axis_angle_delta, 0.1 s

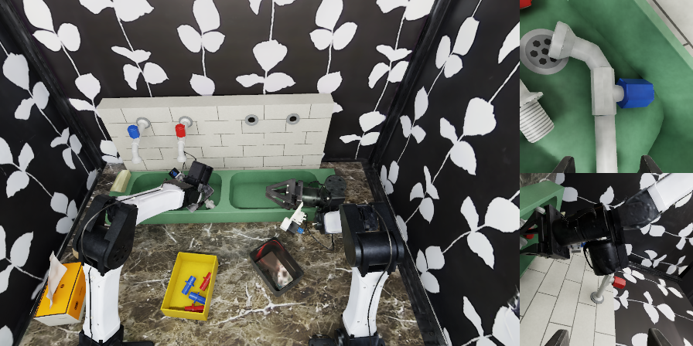R 379 -111 222, 12 99 5, -36 0 93, 56. L 487 135 73, 61 9 -79, 60 -70 39, 45. Camera -143 -71 889, 67 -1 -74, -1 -100 0

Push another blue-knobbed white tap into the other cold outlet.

right position: 0.0 0.0 0.0; rotation: -0.10 -0.69 0.72 0.1; gripper: 5.6
left position: -0.2 0.1 -1.1; rotation: 0.19 0.98 -0.07 5.7; gripper: 4.4
